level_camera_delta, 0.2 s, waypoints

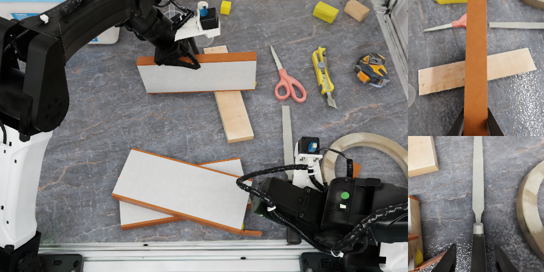R 189 672 269, 4 78 62, 100 0 -7, 42. L -10 612 544, 64 77 0, -2 1 -100, 22. Camera 727, 2 87 50, 100 -2 0

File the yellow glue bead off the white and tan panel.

R507525498499500500496 L491527493493498508478
